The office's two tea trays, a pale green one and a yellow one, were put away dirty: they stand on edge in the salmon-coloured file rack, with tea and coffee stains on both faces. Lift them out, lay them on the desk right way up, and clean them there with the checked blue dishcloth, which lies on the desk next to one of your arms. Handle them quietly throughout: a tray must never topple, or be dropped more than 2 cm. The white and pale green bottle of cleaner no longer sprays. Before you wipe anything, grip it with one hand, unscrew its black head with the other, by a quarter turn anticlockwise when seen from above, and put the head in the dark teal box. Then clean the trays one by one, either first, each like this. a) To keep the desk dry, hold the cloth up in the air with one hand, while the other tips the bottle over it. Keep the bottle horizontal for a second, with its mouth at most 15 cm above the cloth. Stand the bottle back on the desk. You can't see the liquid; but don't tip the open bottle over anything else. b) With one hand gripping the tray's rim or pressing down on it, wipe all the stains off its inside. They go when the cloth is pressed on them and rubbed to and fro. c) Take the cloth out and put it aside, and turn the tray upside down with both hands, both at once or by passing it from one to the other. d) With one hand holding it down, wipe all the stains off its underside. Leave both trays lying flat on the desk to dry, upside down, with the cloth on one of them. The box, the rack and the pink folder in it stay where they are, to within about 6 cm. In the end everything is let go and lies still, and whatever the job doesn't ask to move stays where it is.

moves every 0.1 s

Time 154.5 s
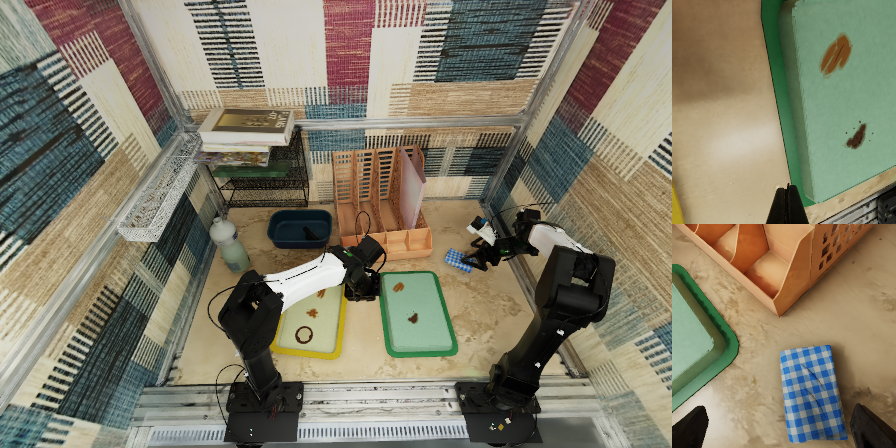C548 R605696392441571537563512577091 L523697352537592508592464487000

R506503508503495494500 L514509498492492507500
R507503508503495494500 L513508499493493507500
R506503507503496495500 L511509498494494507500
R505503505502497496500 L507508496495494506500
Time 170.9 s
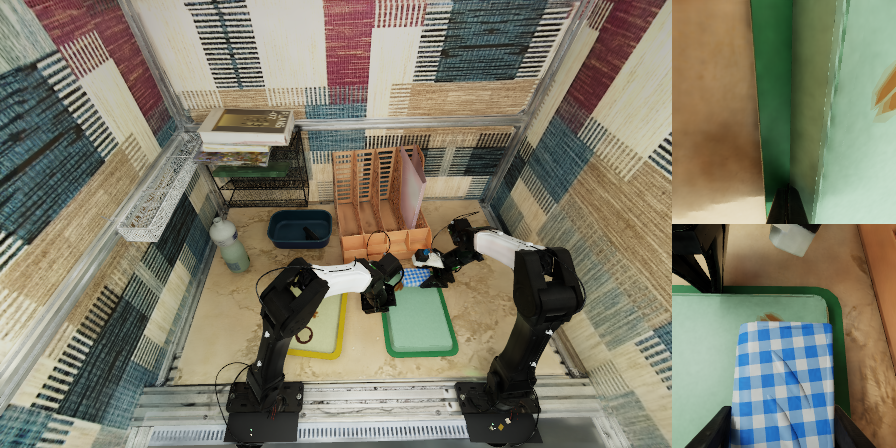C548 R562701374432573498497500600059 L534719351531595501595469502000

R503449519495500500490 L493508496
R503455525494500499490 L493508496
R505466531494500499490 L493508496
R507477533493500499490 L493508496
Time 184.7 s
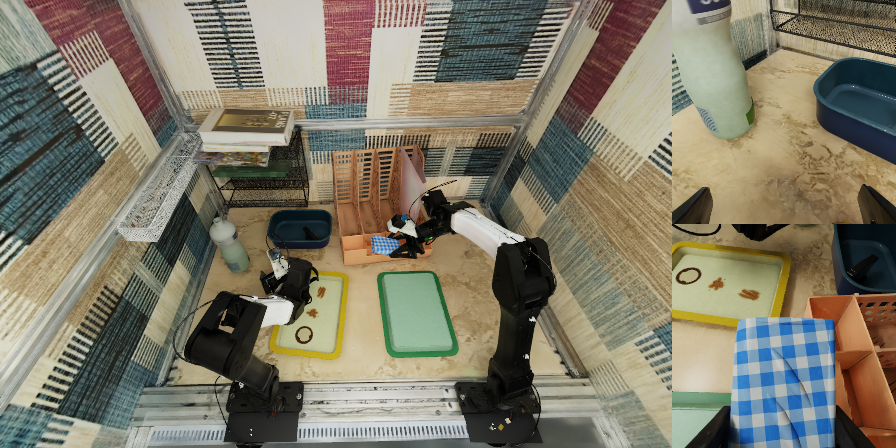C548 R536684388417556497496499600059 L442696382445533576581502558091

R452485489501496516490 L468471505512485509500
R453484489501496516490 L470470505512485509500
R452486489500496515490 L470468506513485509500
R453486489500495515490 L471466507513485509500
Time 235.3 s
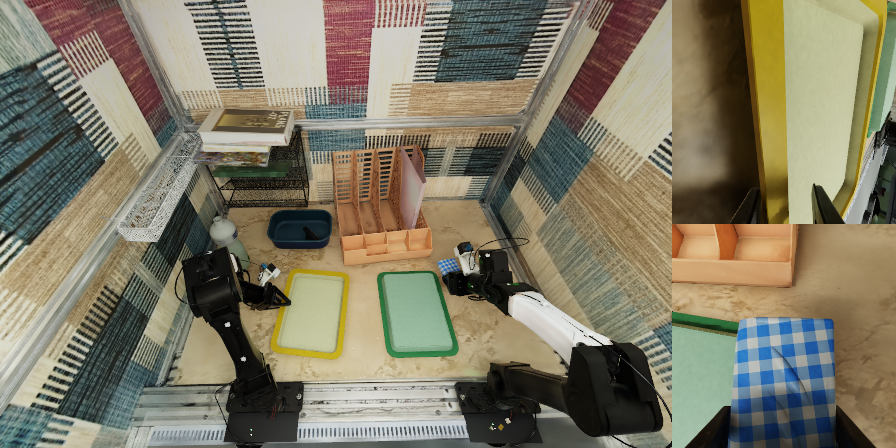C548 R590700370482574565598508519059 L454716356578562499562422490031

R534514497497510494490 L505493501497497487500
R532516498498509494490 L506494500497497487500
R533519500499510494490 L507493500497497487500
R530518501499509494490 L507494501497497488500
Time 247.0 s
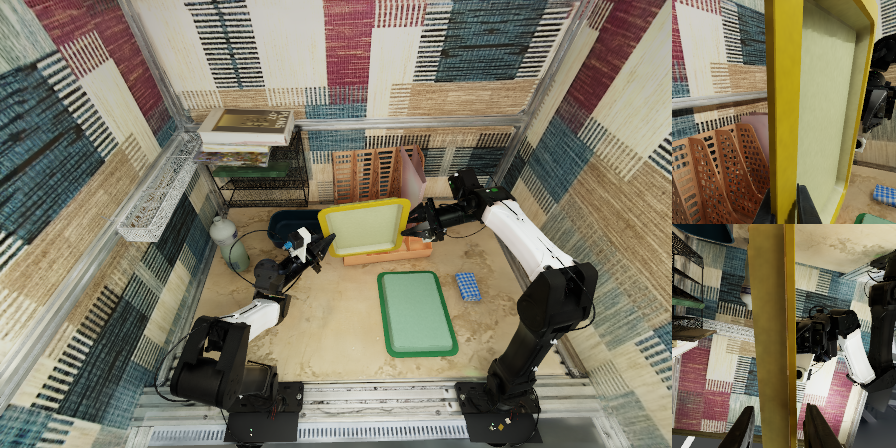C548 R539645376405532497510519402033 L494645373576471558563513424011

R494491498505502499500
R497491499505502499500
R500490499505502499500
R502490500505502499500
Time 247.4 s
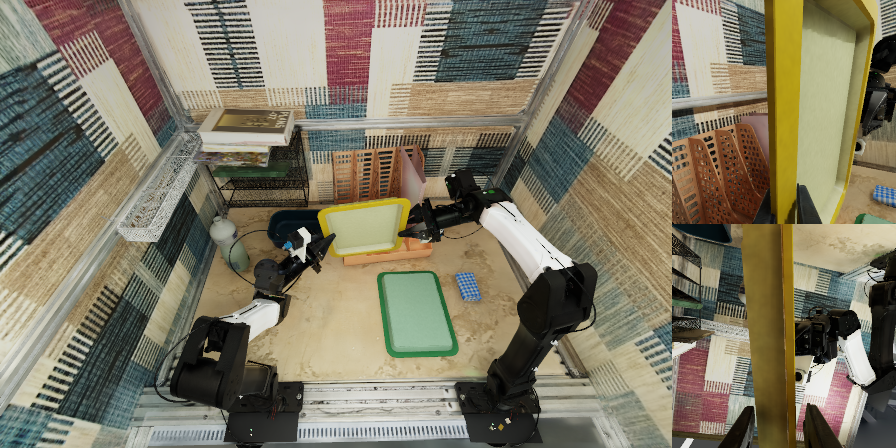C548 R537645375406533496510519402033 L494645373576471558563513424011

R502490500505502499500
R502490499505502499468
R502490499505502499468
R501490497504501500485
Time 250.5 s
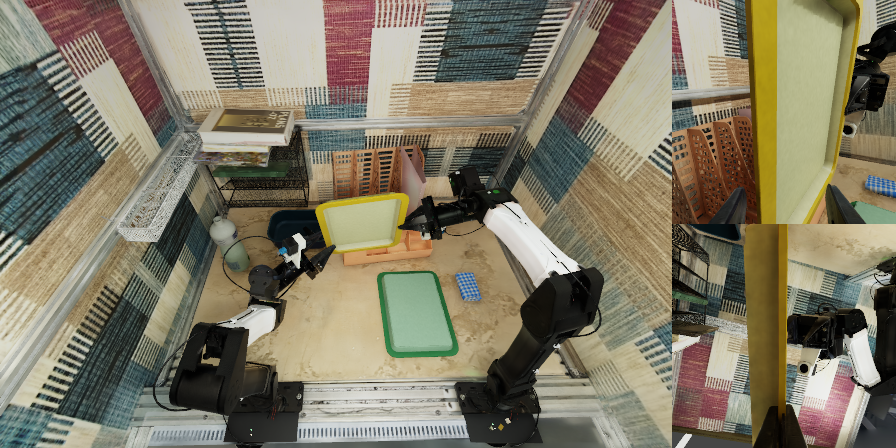C548 R538643375406533500508523403004 L489648369577473558562511423049

R500502499 L478511478495503501500
R497502502507500499497 L480518482489502502500
R495502505514501500497 L481525486483501503500
R495502505514501500497 L484525491484501502500
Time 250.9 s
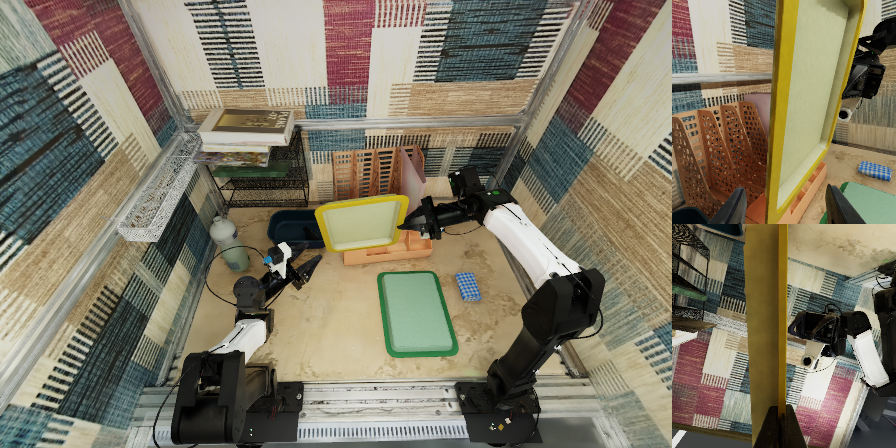C548 R537642375405532501509528405004 L481652364576479561564507423049

R493508502518501499497 L483531491480500503500
R490512502521502498497 L479536490476499503500
R491515502518502497497 L482530490479499503500
R489516500521503497497 L481531485479499504500
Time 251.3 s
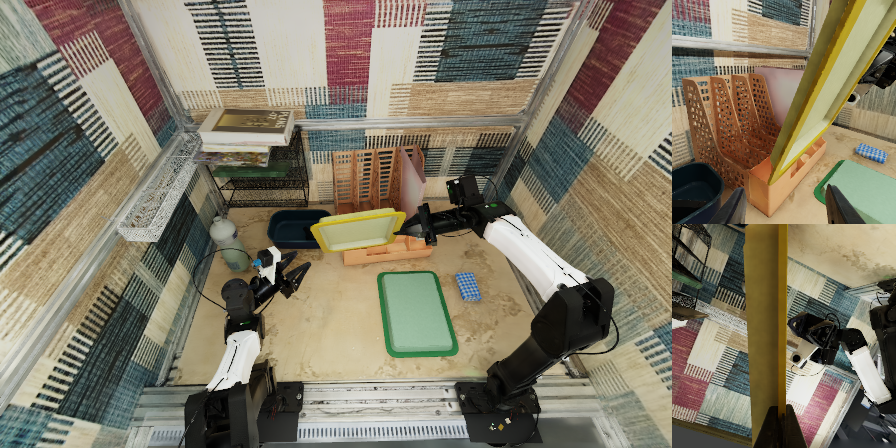C548 R534644372405532503511542410004 L473658361574492567567496426049

R488518499524503498497 L479536484476499505500
R491517500521503498497 L482528486481499504500
R487516501524504498497 L483524482482499505460
R483516503528505499497 L481524479482499506460
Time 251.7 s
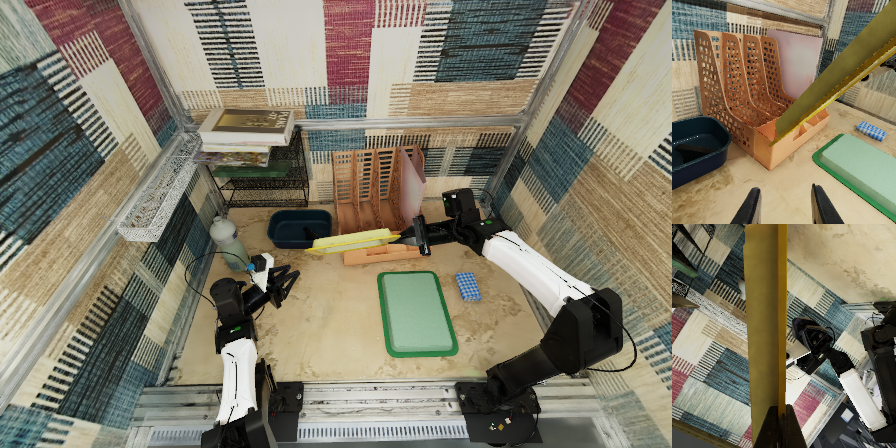C548 R530650367405532507513557419004 L465667358569509572572486432020

R477524499531505499497 L473523477481496508470
R472524499533505499497 L474521474481497509491
R470522504535506500497 L477520475480498508500
R469520507535507501497 L477522476478498507500
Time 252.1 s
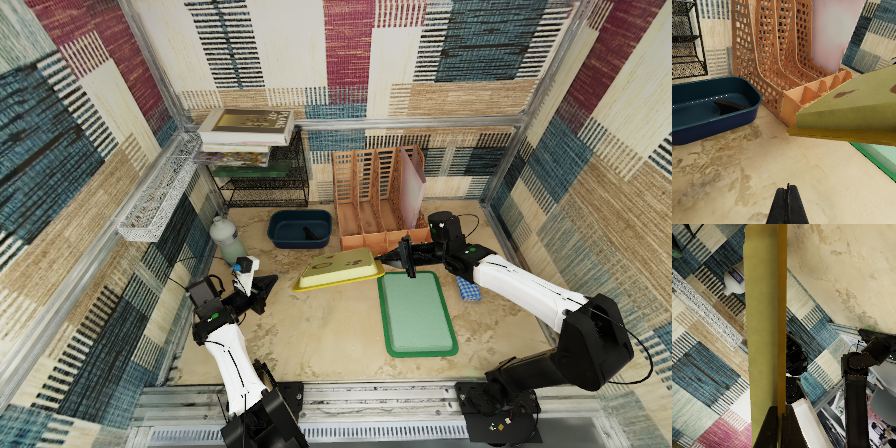C548 R522660360406532509517571432004 L454670355560526576580484442000

R477511511530508502497 L485517479483499505500
R477510511529508503497 L485515481484499506500
R476513511528508503497 L481512484484498506500
R477516509525508502497 L477509489486497505500
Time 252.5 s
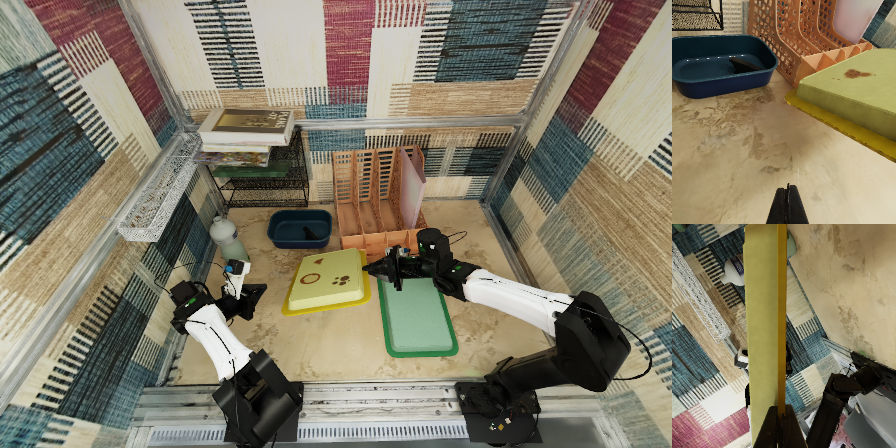C548 R513666356405528515518586453004 L444676350553545572584476452000

R476523507523506501497 L475511489484496505500
R476526508524506500497 L474515487483495505500
R480521509522506501497 L477512488484495505500
R480523508524505499497 L473514488482494505500
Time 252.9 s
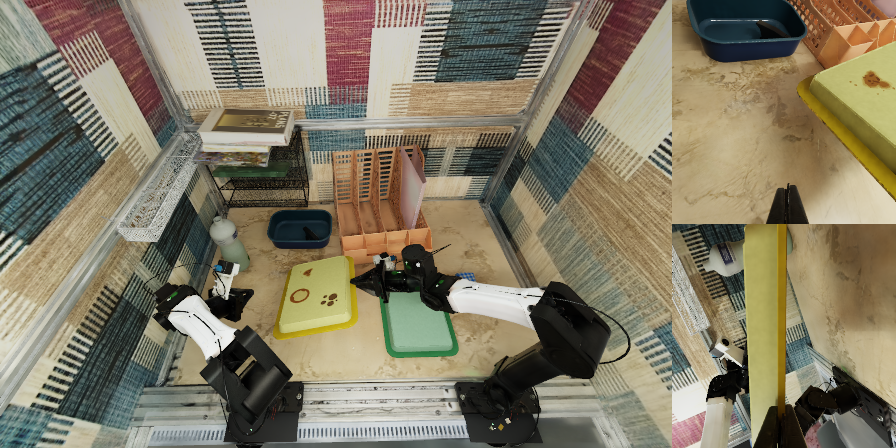C548 R505676352406528516522592468004 L435680348546559567589475462000

R481524508526504499497 L470517486480494505500
R486517510522505500497 L475513489484495503500
R488521509521504499497 L477513488484495503500
R489520511522504499497 L479512488484496503500
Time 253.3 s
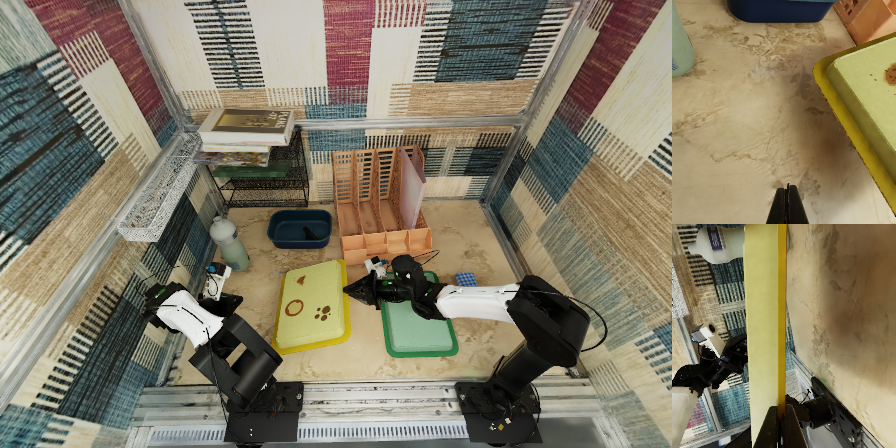C548 R500683350406529517526595485004 L426686345539571558592474471000

R489522511521504500497 L484508491488496502500
R490526510519504500497 L491504494492497500500
R495526511514505501497 L499500495496498499500
R497524512511506502497 L500498497
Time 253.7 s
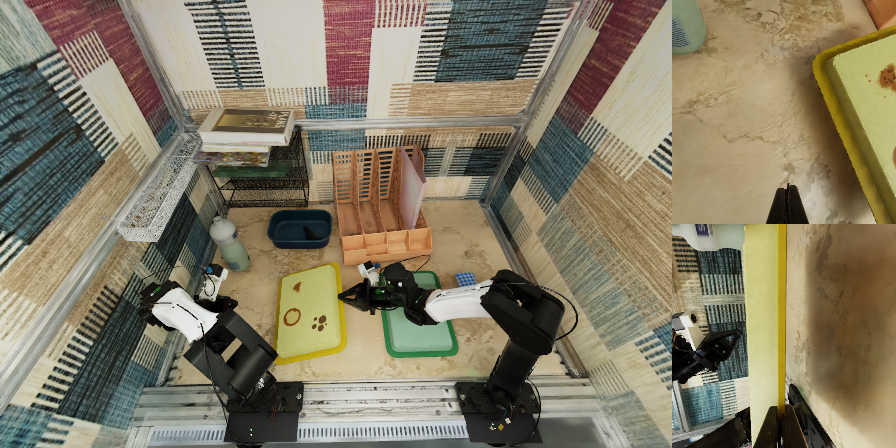C548 R497691350406530517530595496004 L423688344536577553593474475000

R500522512508506503497 L501497498
R501521511507506503497 L501497499
R502519510506506503497 L501497499
R502517509505507503497 L501497500
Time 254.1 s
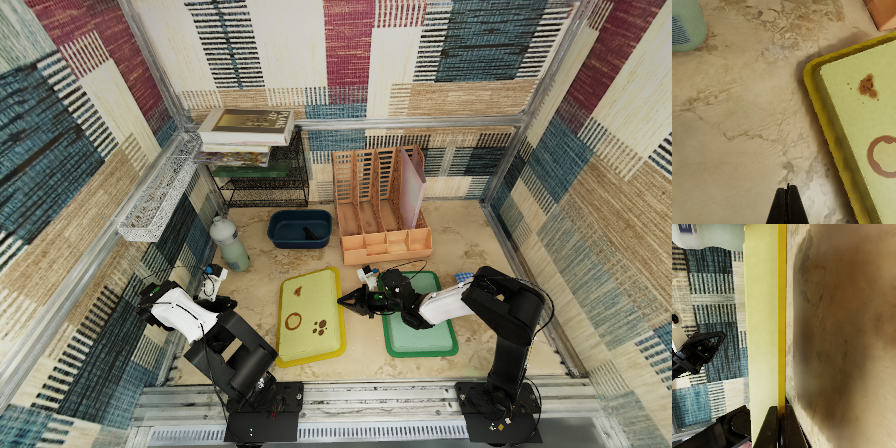C548 R496700350406530517531595499004 L423687343535577553593474476000

R502514509504507503497 L501498500
R503513509504507503497
R503511509504507502497
R504511508503507502497
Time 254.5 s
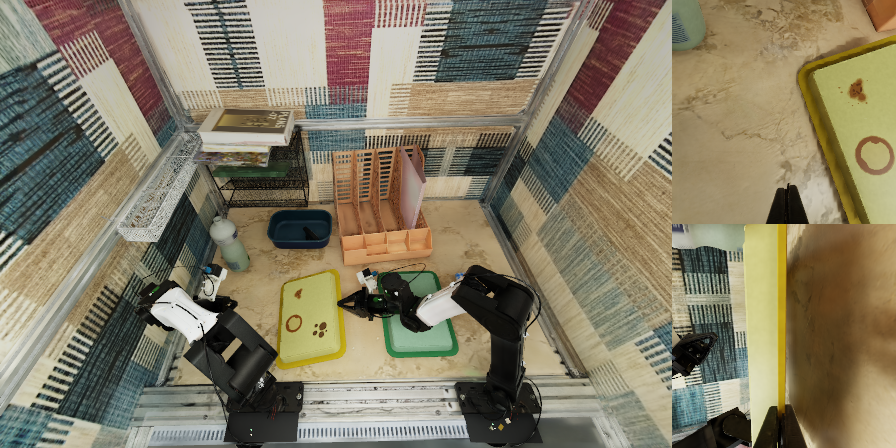C548 R496703350406530517531595499004 L423687343536577553593473476000

R504509508503507501497
R504509508503507501497
R503509508502507501497
R503509508502507501497
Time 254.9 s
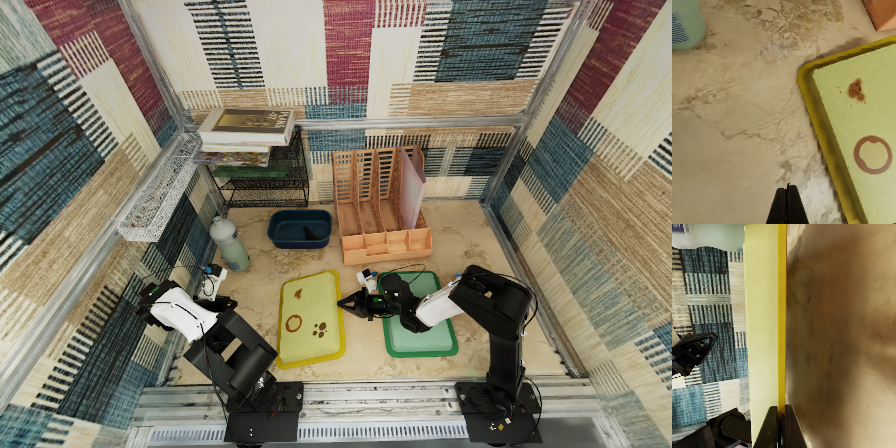C548 R496704350406529518530595500004 L423687343536577553593472476000

R502511508502507500515
R502512507502507499515
R501513507502507498528
R500515508501507498517
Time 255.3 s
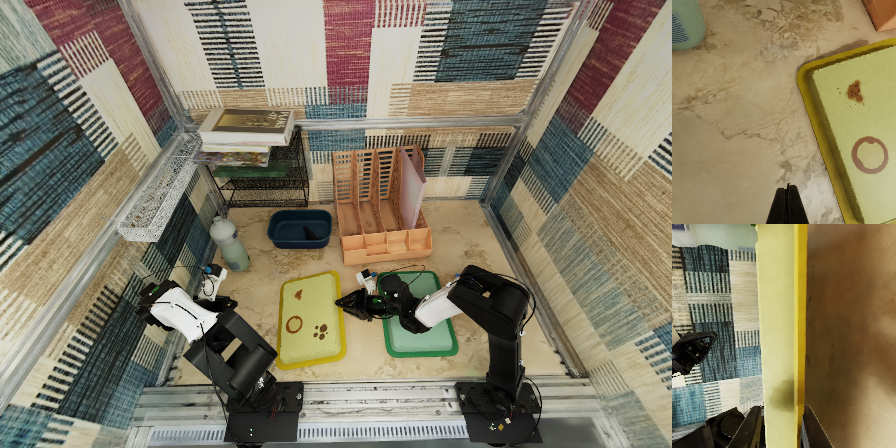C548 R496704350406529517530596500029 L423687343536577553593472476000

R500516508501507497525
R500517509502507496517
R500516510502507495524
R500518510502507494516
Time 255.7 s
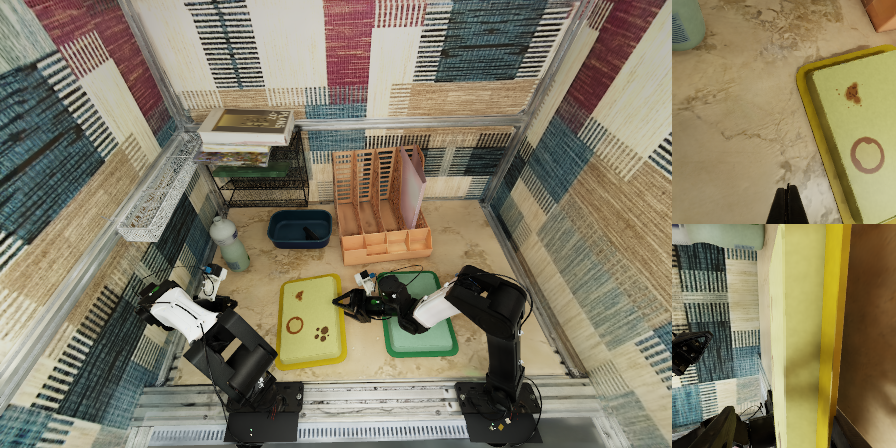C548 R495705350406530517531595501060 L423687343536577553593472476000

R502519510501507494519
R503519509501507495511
R504518509501507496506
R504517509501507496500
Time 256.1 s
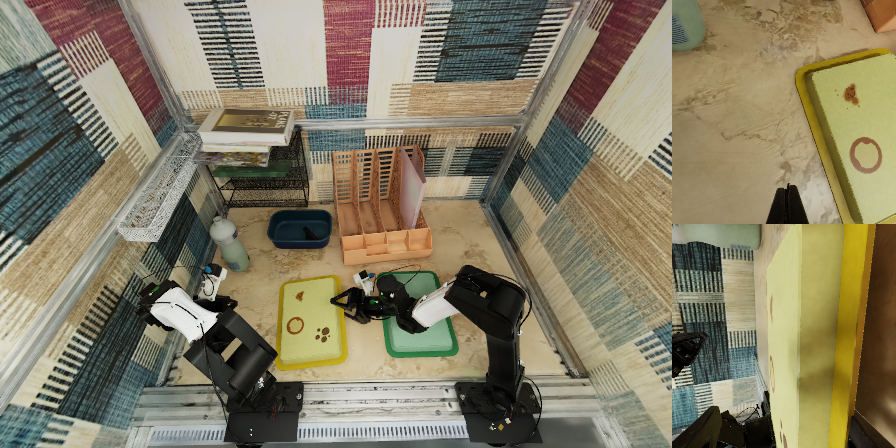C548 R494706350407532517533595501074 L423687343536577553593472476000

R504515509501507497500
R504515509501507497500
R504512508501506498500
R503506507501505499500
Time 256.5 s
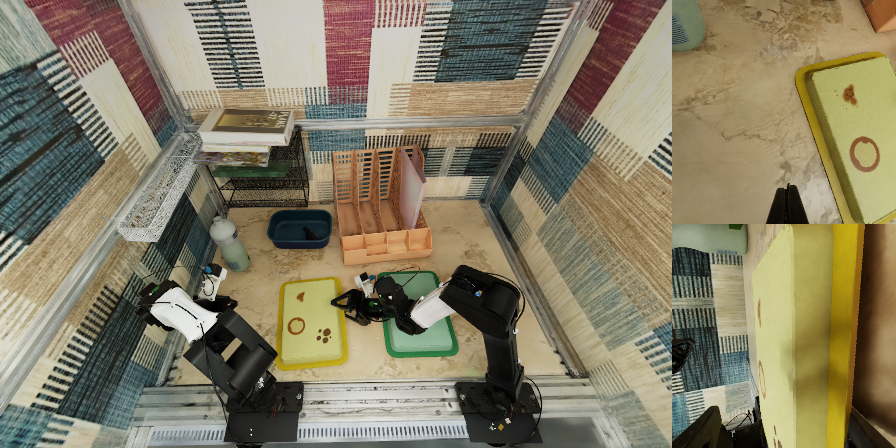C548 R495710351409535520536593500075 L423687343536577553593472476000

R502499505502504500500
R501498503
R501499501
hold
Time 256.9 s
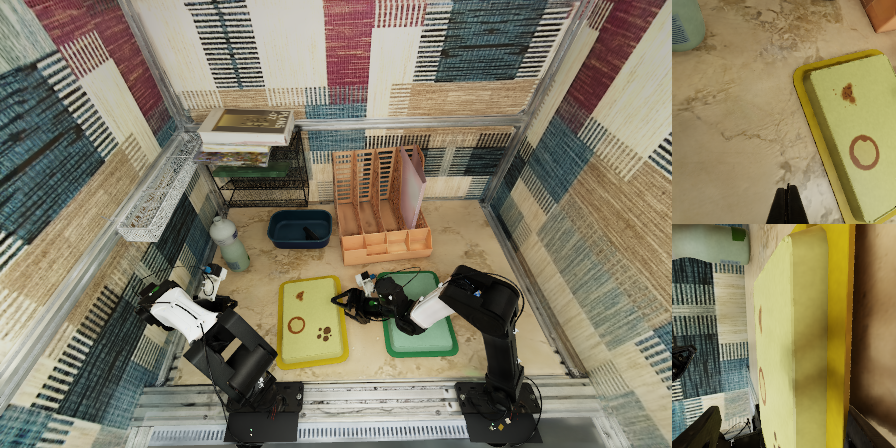C548 R495710352409534524536593501075 L423687343536577553593472476000

R501501498
R501501498
R501501498
R501501498
R501501498
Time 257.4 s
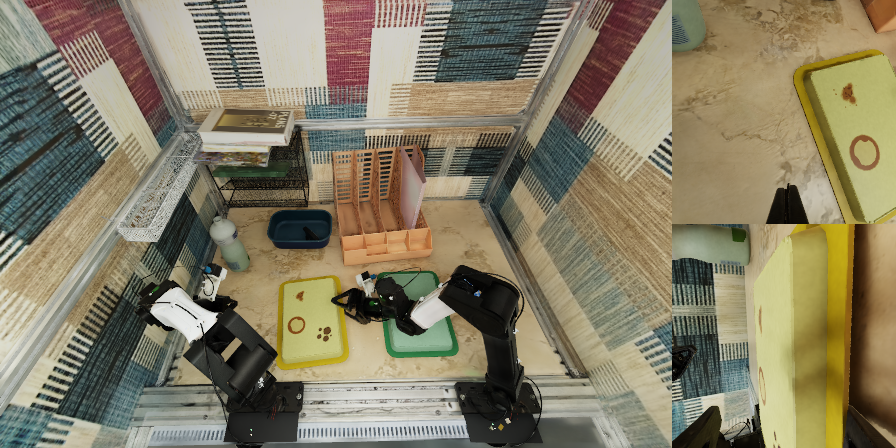C548 R495710352409534524536593501075 L423687343536577553593472476000

hold
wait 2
R505509498498500493500
R509519497496500486500
R512518497497500481500
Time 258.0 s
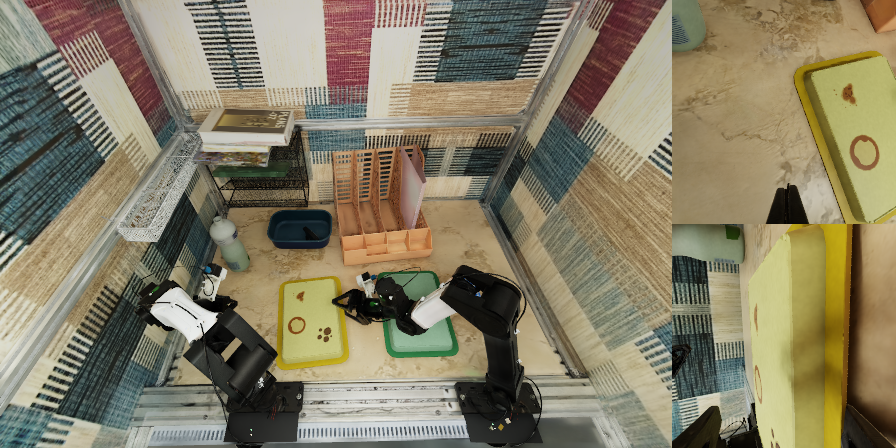C548 R496711352410538523539592500075 L423687343536577553593472476000

R514518497496500477500
R516517497497500475500
R518516497497500474500
R519514497498500475500
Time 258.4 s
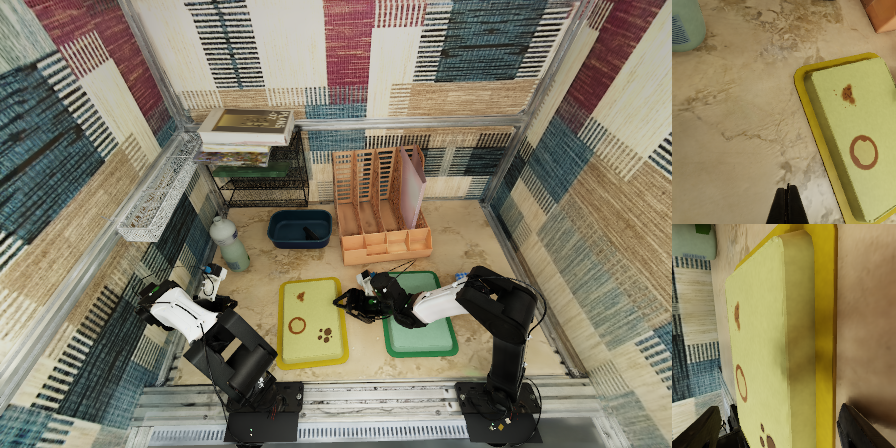C548 R498711352418553522555584500075 L423687343536577553593472476000

R520512497498500476500
R523504496498500479500
R525496495497500481500
R532486497499500482500
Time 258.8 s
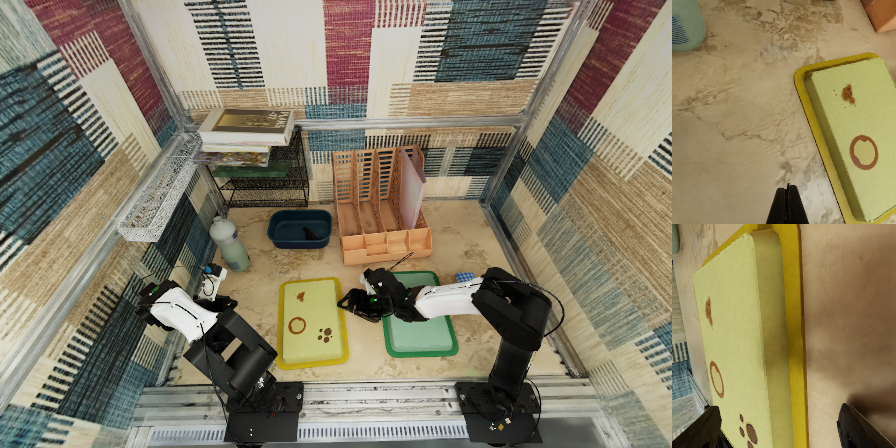C548 R504711350428567521568573500075 L423687343536577553593472476000

R537477502502500483500
R532480504503501487500
R538485507504502486500
R543490509505502484500
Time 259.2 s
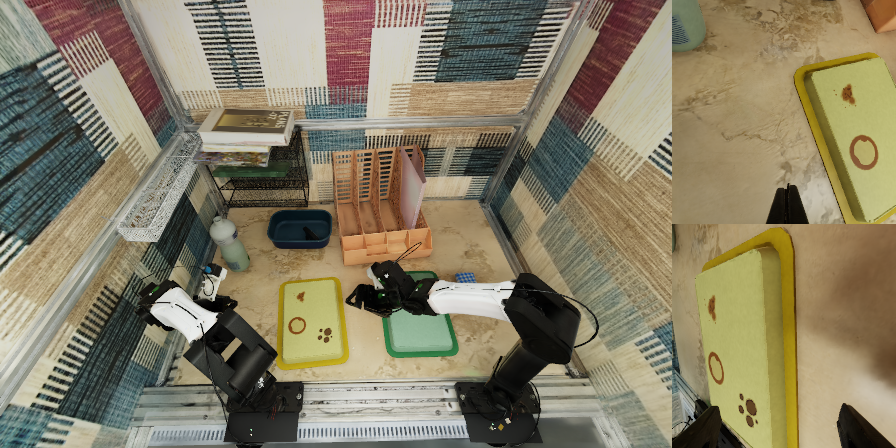C548 R512704351435573524575566503075 L423687343536577553593472476000

R544491509505502484500
R547488510506502484500
R549489510507502483500
R548491509506502483500
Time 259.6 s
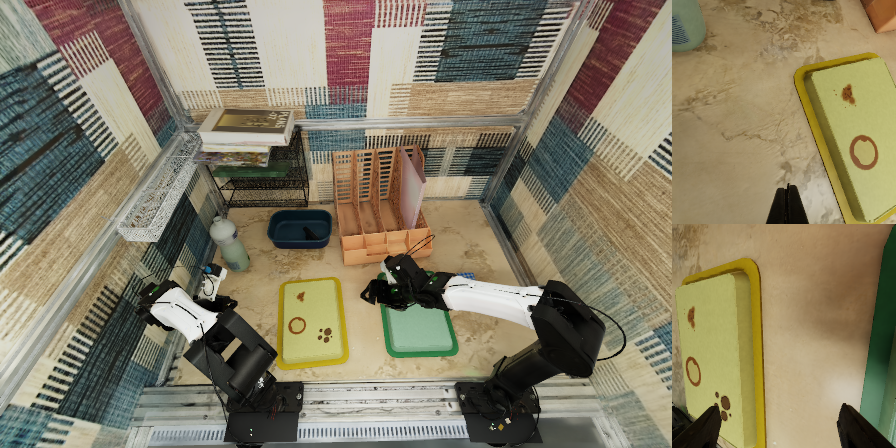C548 R524700354445578530583556506075 L423687343536577553593472476000

R550492509506503483500
R552494509506503484500
R550495508506503485500
R552497507505503485517 L501502499498499500500
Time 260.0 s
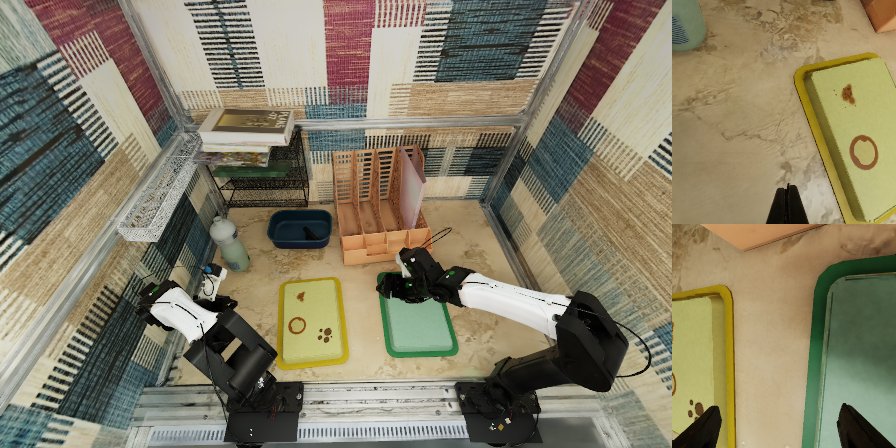C548 R536696358454580539588546508078 L423687343536577553593472476000

R553501504504502484517 L501503499496497500500
R549504502503502485509 L501504499495497500500
R550505502503503485500 L504508498490494501500
R551505502503503485500 L507512497486493501500
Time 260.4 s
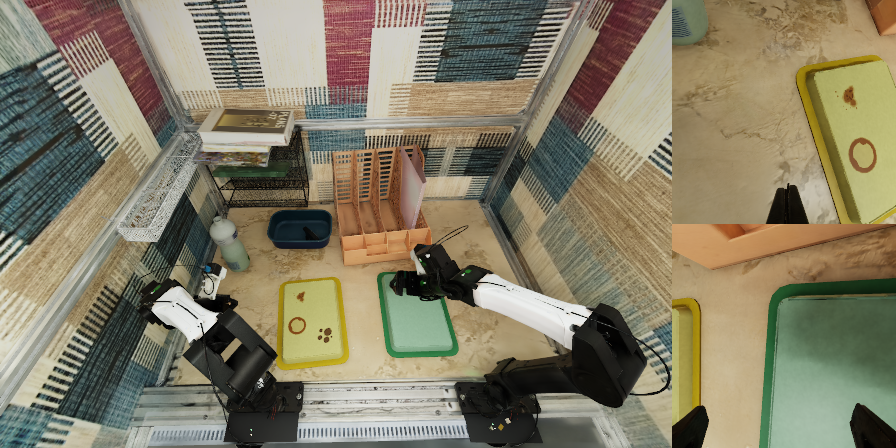C548 R549695361464582545593536508091 L423688344536578551593470481000

R549504503503503486500 L508513496485492502500
R550503503503503487500 L512515494484492502500
R550504503504503487500 L517516494483493502500
R553505503504504487500 L522518494482494502500
